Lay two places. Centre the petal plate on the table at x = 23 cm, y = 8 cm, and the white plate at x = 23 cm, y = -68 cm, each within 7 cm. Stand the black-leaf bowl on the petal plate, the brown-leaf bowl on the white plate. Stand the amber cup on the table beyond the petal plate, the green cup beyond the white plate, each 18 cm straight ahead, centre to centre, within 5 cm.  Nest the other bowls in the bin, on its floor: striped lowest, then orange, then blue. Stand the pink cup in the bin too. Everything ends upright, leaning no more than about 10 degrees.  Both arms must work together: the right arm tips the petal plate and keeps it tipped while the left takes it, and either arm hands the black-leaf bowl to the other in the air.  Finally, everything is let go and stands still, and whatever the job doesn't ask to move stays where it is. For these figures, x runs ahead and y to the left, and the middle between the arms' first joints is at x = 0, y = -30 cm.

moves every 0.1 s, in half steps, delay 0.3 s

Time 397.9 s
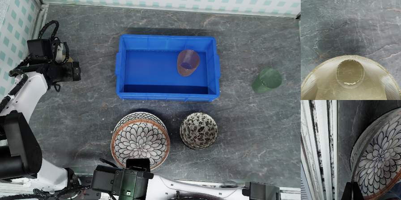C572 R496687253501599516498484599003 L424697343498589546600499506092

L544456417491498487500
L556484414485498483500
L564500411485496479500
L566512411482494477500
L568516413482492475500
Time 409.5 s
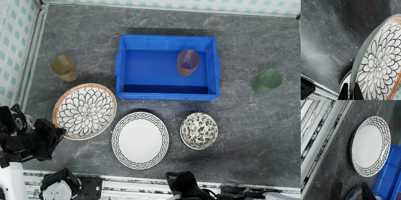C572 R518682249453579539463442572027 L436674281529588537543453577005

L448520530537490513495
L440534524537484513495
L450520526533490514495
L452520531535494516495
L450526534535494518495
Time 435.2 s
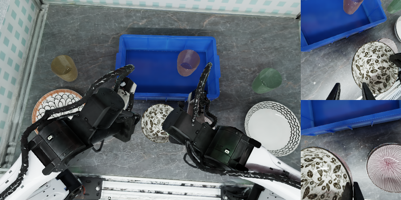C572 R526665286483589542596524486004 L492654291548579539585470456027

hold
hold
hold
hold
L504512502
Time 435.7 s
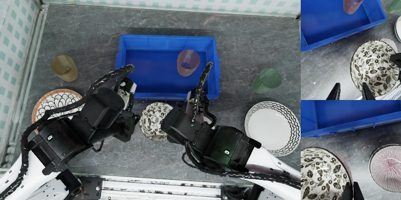C572 R525663286483588544596526486004 L492654291547579539585470456027

L510526505
L517536511
L521534517
L526526522
L526524524
L526520522
L519512517
L517510517
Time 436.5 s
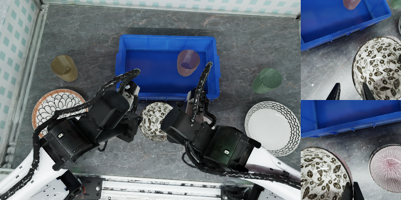C572 R525663286483588544596526486004 L494661291547580538585471456027

L515512517
L515516517
L515520515
L513516515
L511510513
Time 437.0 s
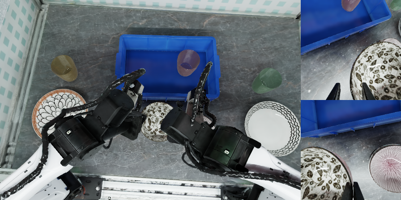C572 R525663286483588544596526486004 L496663293548579538584470455027

L509506511
L507504510
L505506508
L505506508
L505506508
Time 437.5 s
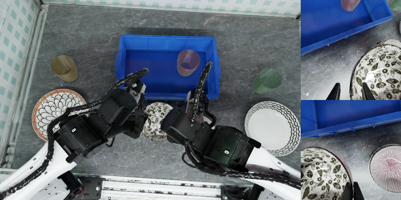C572 R525663286483588544596526486004 L498665294548579538584470455027

L505504508
L502504504
hold
hold
hold
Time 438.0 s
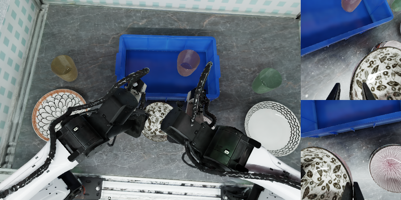C572 R525663286483588544596526486004 L498665295548579539585470456027

hold
L500498500500500500472
L500498500500500500472
L500498500500500500489
R502500496 L498500498500504502495
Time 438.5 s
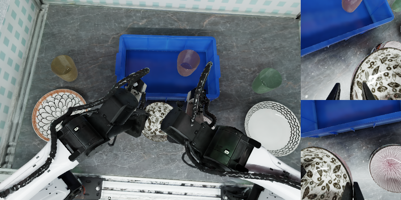C572 R525663286483588544596526486004 L498666295548579539585470456019

R502500496 L498500498500504502495
R502500496 L498500498500504502495
R502500496
L500500496
L500500496
L500500496
hold
L500500496
L500500496
hold
L500500496
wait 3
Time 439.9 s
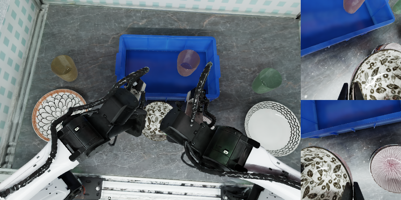C572 R524663287483588544595526485004 L498666295547579540586470458005

R502498498500498500525
R502498498500498498525
R504492498502500498517
R506492496 L509488511499488490495
R510488493 L511484517501486486495
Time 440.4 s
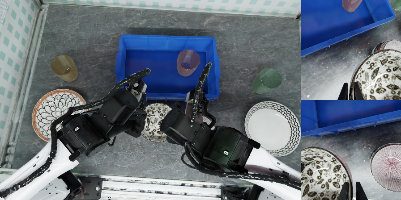C572 R524663286482588544595526487019 L498666294546580538585473454005

R511480491 L511484517501486488495
R517476489 L513484515501488488495
R521476487 L511488511501490490495
R529480486500506498500 L479490511502488494495
R535484486500508496500 L449494512500484498495
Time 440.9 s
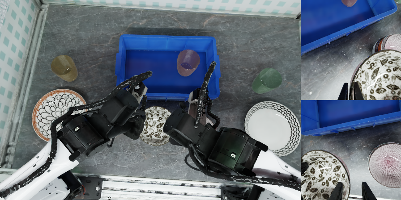C572 R525660285481588544596527488028 L497667293546581536584473453005

R537494487500508496500 L420496508500482500495
R537504491500508496500 L404504499498480504495
R536512494500510494500 L405514487494484506495
R536528496497510492500 L405522483491488509495
R536538498497510490500 L405524483489488511495
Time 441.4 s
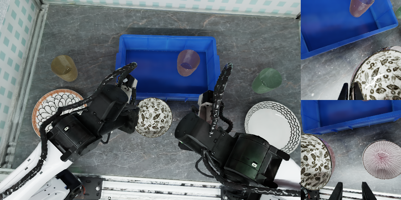C572 R530654281480587544595528488028 L491663298546577544587469462005

R536542500497510490500 L402526481489490511495
R534540502497512492500 L406526478489490509495
R530538504500512494500 L406530476489492509495
R528538504500510496500 L412530476489494509495
R524538506502510496500 L416536476488496507495
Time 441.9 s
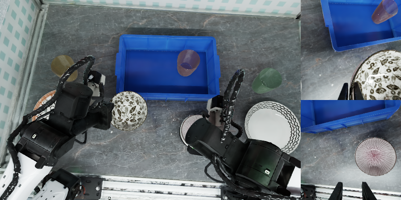C572 R536656279481588544595527487028 L472662300537578551593470478005

R523536508502512498500 L420538475488498505495
R521534509502510498500 L424540475486500503495
R523536508502512496500 L428544475488502503495
R525534508502512496500 L434548476488504501495
R525534508502512496500 L438554476488506499495
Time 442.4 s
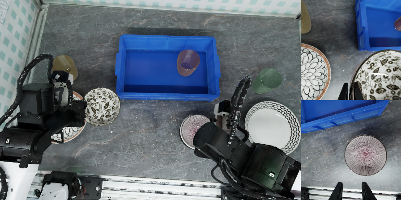C572 R541661277484589543596525484028 L451664301526579555596473493005

R527534510502512496500 L444560478488506499495
R527534510502514496500 L448562480490508497495
R527534508502512496500 L451562483492508497495
R525534508502512496500 L451562489496510494495
R525534508504512496500 L453562493500510496495
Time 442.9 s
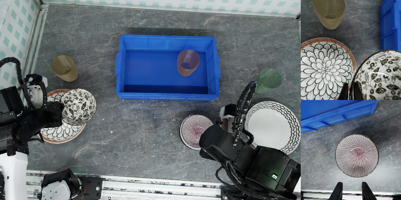C572 R546665276486589543595524481028 L433671301519582554597476503005

R525532508504512494500 L457564493500510494495
R527532508502514494500 L460566495500510494495
R527530510502514494500 L464564496502510494495
R525528510502514494500 L474560496502510494495
R519524511504512496500 L496540494501510492495
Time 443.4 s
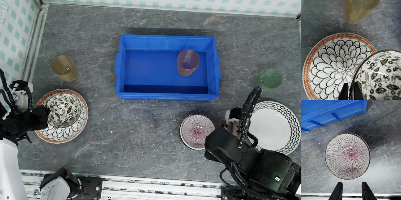C572 R551669275488589544595523478028 L418682301515584552597477509005

R517524511504512496500 L504534494501510492495
R519524511502512496500 L507534491501508490495
R519524511502512494500 L509540487499508488495
R517522511502512494500 L513540485497506486495
R513520509502510494500 L519530487497508486495
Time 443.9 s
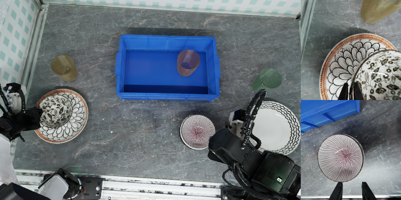C572 R554672275490589544594523476028 L408690302513584553598479508005

R515520509502510494500 L523526486499508486495
R515520509502510496500 L525528484497506486495
R517522509502512494500 L527532482497506486495
R517522509502510494500 L529534482497506486495
R517522509502510494500 L529534482497506484495
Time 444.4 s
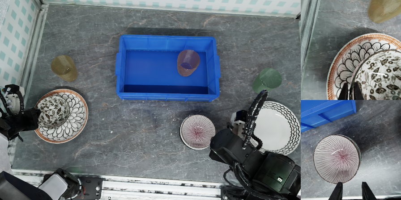C572 R555673275491589544594522474028 L405694302512583554598480508005

R515522509502510494500 L529528484497506484495
R513518509502510496500 L529520484497506484495
R509516511502508496500 L531516484497506486495
R509516509502508496500 L533516482495506484495
R507516510502508494500 L535516482495506484495
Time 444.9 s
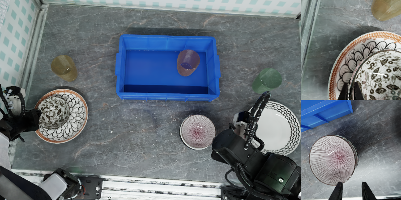C572 R557674274492589544594522473028 L404697302512583554598480508005

R507518510502508494500 L535516480495506484495
R507514508502508494500 L533516480495506484495
R504510506500506496500 L527514482493504488495
R502504504 L519512485493502492495
L511508489494500496495
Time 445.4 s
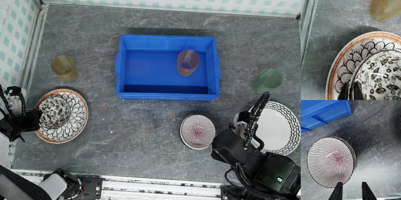C572 R558675275494589545594521472028 L405698302515582555597478507005

L507508491
L503506492
L500506494
L498504494
L498504494
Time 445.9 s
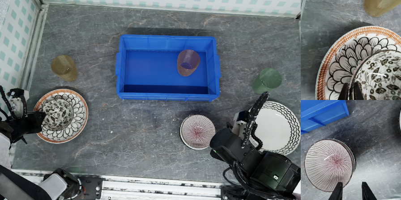C572 R558676276496589545593520470028 L408698301519582554596474506005

L498504494
R500512504 L498504494496498502525
R501524510 L498502494496498502525
R501532514500498502500 L493488488498500502519
R495532516 L485468491
R489528517502494504500 L483456493506502504500
R483522515502492506500 L480450497508502505500
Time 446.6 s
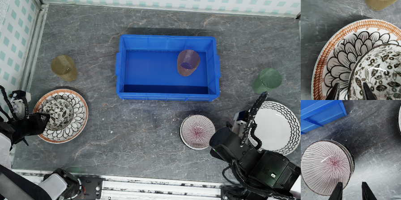C572 R559679277497589545593519467028 L409700299520584551596473507029

R483518515502492506500 L480450503510502505500
R485510509502494506500 L484460507510504505500
R485508509500494504500 L485462509510504505500
R484508507500494504500 L485462511510504505500
R486512507498494504500 L481456511512502505500
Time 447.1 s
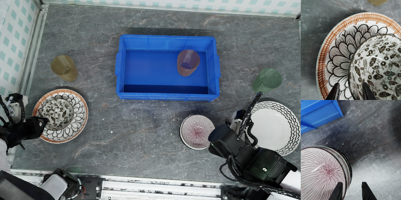C572 R560684279498589546592519467028 L409697295520585549596472509029

R488512507498494504500 L481454511512502505500
R488512507498494504500 L481456511512502505500
R488508503498492504500 L485462513512502505500
R488504501500492504500 L487468517512502505500
R488502499500492504500 L487470519512502505500
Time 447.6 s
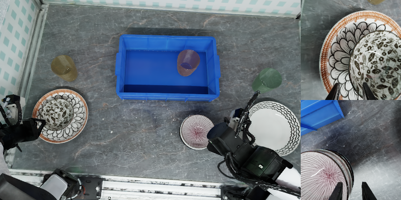C572 R559686281498589546592519467028 L408694293520585548596472509029

R490500499498494504500 L485470519512502505500
R490498499498494504500 L485472521514502505500
R490498497498494504500 L485472521514502505500
R492498499500494502500 L487474521512502505500
R494498498 L491480517510502503500
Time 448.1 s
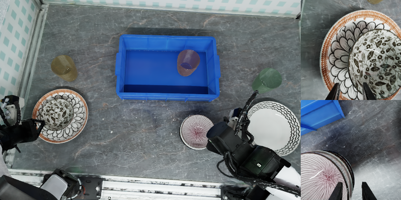C572 R559688281498589546592519467028 L408693292521586548596472509029

R496498500 L495488510506502502500
L498496506
hold
hold
hold
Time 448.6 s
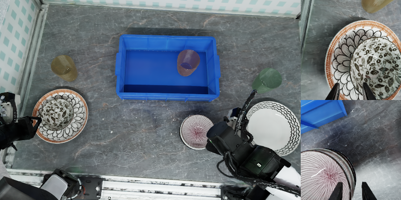C572 R558688281496589545593520469028 L406690294519583552596474506029

R500498500500502500472
R500500500500502500472
R500500500500502500491
hold
hold
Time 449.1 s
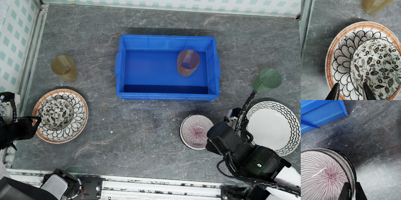C572 R558687281495589546593521470007 L406690295519583552596474506029

hold
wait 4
R502474502 L524486498
R500448502 L548470497
R495424512 L570458495
R488412523 L583456488498496498500
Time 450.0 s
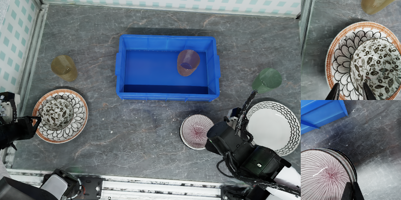C572 R558687281495589545593521469004 L406690295519583552596474506029

R484412527 L583466482494494496500
R477426538 L585480478489490493500
R471436548 L585490478487488493500
R466444558 L585494478487488493500
R475458544 L555506478486484495500
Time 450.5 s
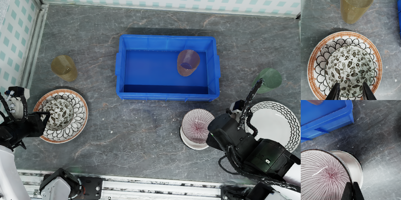C572 R556675284496589545593520469004 L419679297519580557597477500029

R471466550 L551514480486482497500
R466474556 L555520486486482497500
R453476575502496504497 L571518489490486499500
R460478559504496506497 L540516493492482501500
R458474561507494508497 L532520504498478504500
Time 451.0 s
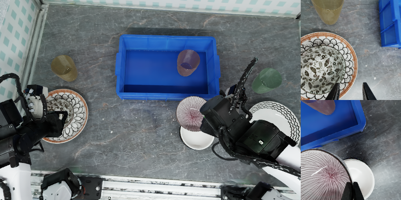C572 R551668292498590544593518467004 L436673296522580556597475498029

R454472565507494510497 L537526511498476506500
R446470582507496510497 L561534512500482506500
R456476565507496510497 L533524516502478504500
R458476563505496510497 L529522518506474504500
R457472567505494510497 L537520515506474504500
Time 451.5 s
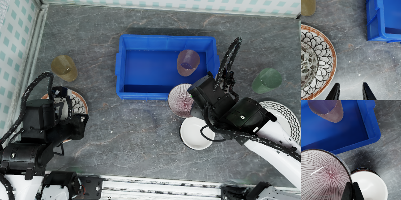C572 R544667303500590543593515467004 L452675293525582552596474496029

R450468584507496510497 L563524508506482506500
R462476563507496508497 L537520511506480504500
R466480556502494506497 L533516514508476503500
R466478560502494506497 L539510511510476503500
R457472579503496508497 L562510502510482503500
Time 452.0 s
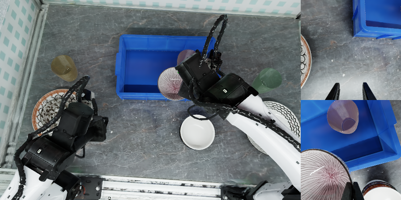C572 R537666316499590544593517467004 L467679292525583550596474495029

R468478560505496508497 L541502509512480501500
R472498552502496506497 L541494513514478499500
R469516546500494504497 L553484514516478497500
R458524563502494506497 L575478509518484497500
R466516552502496506497 L553482512516484497500
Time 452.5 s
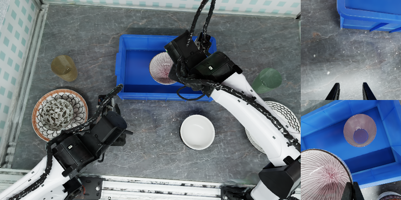C572 R531665328499590544593517467004 L478684289520585548598478498029

R469524542505496508497 L547484511516482497500
R468528536507496510497 L553482506516482497500
R463542541509496511497 L572484501516486499500
R468538534507496510497 L550486505514486499500
R470548528505496508497 L547486507514484499500
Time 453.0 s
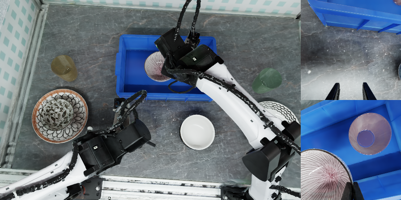C572 R526673334501591541593513467004 L491684287519584550597478500029

R470548526507496510497 L552484504514484499500
R466552528507496510497 L568486497514488501500
R470538526507496510497 L544490497512490501500
R470534526507496510497 L538492497512488503500
R473526522507496512497 L538490499512488503500
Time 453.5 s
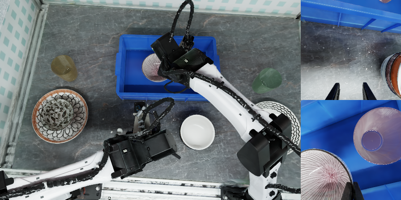C572 R524683337501591541593513467004 L506683285520583552597476501029

R473524520509496511497 L548488499512488505500
R473524518507496510497 L540492495512490505500
R475522516507496510497 L524492500512490505500
R475516516507496510497 L512494503513490507500
R477512514505496510497 L506494506513490507500
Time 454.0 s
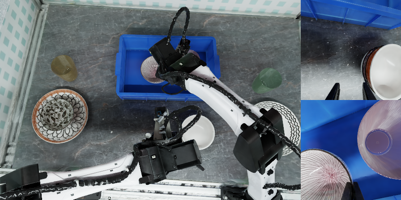C572 R523691339501591542593514467004 L520682281521583552597475501029

R479506515505498510497 L504494506513492507500
R479506513505498510497 L500494506513492507500
R481506513505498508497 L500494506513492507500
R481506511505498508497 L500494506513492507500
R481508511505498508497 L500496506513494507500
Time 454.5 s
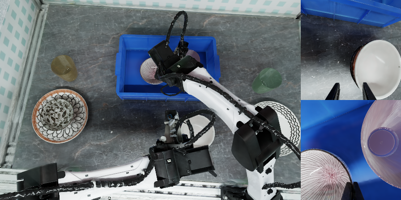C572 R522694340501591542593514467004 L526682280520583552597475503029

R481508509505496508497 L495496508513494507500
R483506509505498508497 L491496511513494507500
R484506507503498508497 L487494511513494507500
R486506507502498506497 L487494511513494507500
R486506505502496506497 L487496511513494507500
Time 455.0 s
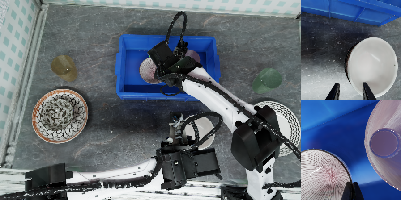C572 R521695340500590543593515468004 L529682279520583553597475503029

R488506505500496506497 L487496511513494507500
R490504503 L487496511510494505500
R494504500 L491496509508496503500
R498504500 L494496506506498502500
L496498504
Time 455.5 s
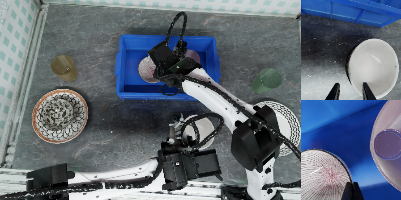C572 R520695341498590544593518468004 L529682279518582555597477504029

hold
hold
hold
hold
R502500498500500498525 L502512506500500502500
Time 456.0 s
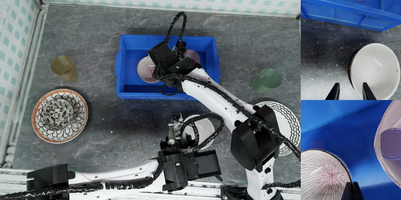C572 R519695341496590544593519469004 L528681280516580558597478504029

R502500496500500498525 L505522512502500506500
R503488492500500498517 L507528518
R505478486 L507532520
R505470482 L507524520
R505464480 L505520520
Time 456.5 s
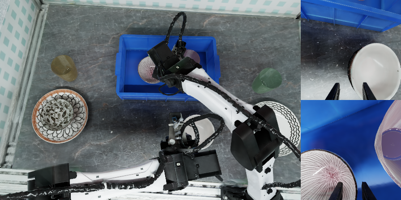C572 R519695341496590544593519469027 L528682280515580558598479504029

R506460478 L501522518
R507454479 L499526514
R509446481 L497526514
R509440481 L495526514
R507438483 L495526514
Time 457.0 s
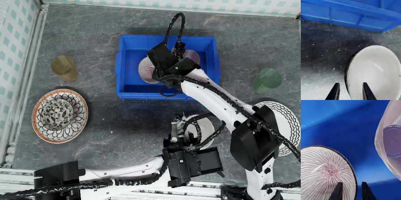C572 R519696340497590543594518470027 L530685283515579559598478504029

R507442485504504502500 L495522510
R505450488 L497520508
R507454491 L496518504
R506452494506504502500 L494516504
R504452494506504504500 L494516504
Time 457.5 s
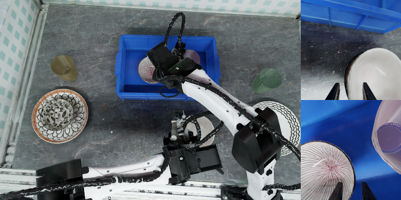C572 R519694338497591542594517470027 L530686284515579559598479504029

R504452496506504504500 L494516504
R504456498506504502500 L494514504
R504470500 L496510502
R504488502 L500504500
hold
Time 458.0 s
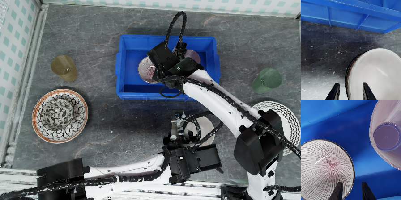C572 R520690337496591542594518470027 L530688285514579559598479504029

hold
hold
hold
L500502498498500500471
L500502498498500500471
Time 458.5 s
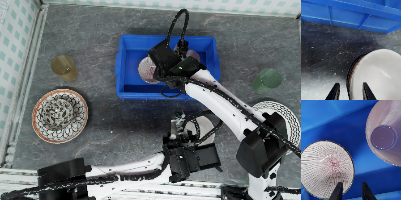C572 R520688337497590544593518469027 L529688285514579559598480503029

L500502498498500500488
hold
hold
hold
hold
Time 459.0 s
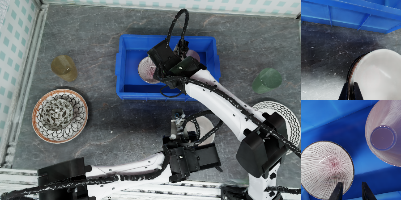C572 R520688337497590544593518469027 L529688285514579559598480503004

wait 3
R516482495
R533460488
R551440478
R566428469
R572436467
R581440456494498498500 L498470502
R588444442492496499500 L496442504
R588452434490494499500 L489418517500498500496
R580456432492494499500 L484398531504496496496
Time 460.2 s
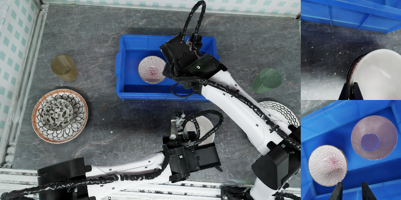C572 R528674335496588548592522468027 L529689285514580559598480504004

R568468435492494499500 L477388542508494493496
R561488430490494499500 L466390556509494489496
R559500426488494499500 L459396567511492487496
R561502424490494499500 L453406575511492487496
R542504443490494501500 L472422556511496487496
